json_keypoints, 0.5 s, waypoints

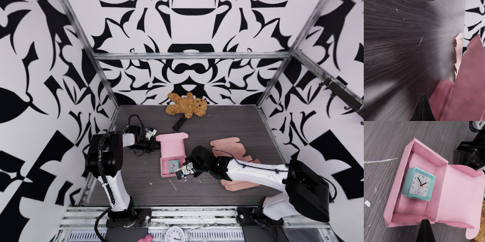R 226 42 92, 33 60 -73, 74 32 59, 0. L 357 181 37, 15 -84 -52, -9 -54 84, 0. Camera -48 65 802, 62 -1 -78, -1 -100 0
{"right": {"points": [186.3, -29.6, 179.8, 218.2, 38.7, 85.8, 233.0, 45.1, 97.6]}, "left": {"points": [339.7, 282.5, 99.4, 356.2, 176.1, 45.4, 358.0, 186.8, 28.6]}}

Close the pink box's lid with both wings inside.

{"right": {"points": [170.5, -11.4, 166.2, 215.4, 55.0, 76.4, 225.6, 64.6, 90.7]}, "left": {"points": [339.6, 282.4, 98.9, 356.1, 176.1, 44.9, 357.9, 186.8, 28.1]}}
